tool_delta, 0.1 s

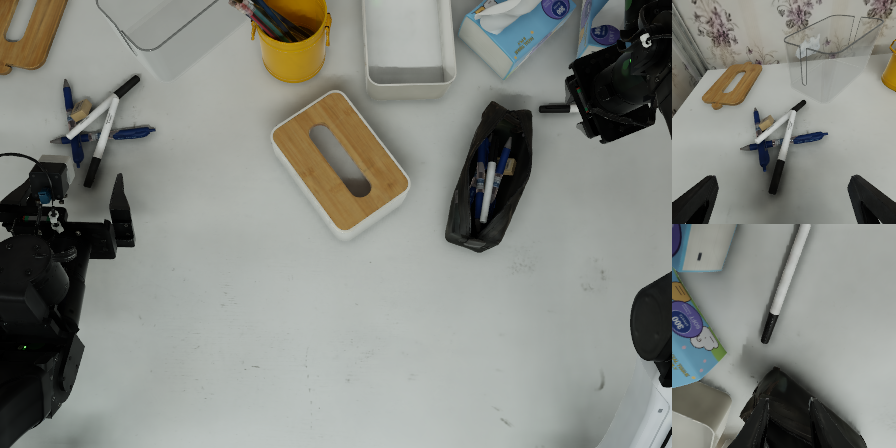R 327 764 331, -5 99 16, 38 17 -91, 27. L -298 761 230, -5 37 93, 99 13 0, 89. Camera 868, 2 97 23, 100 -2 0

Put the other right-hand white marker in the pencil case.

R525498506503506518501 L500500500
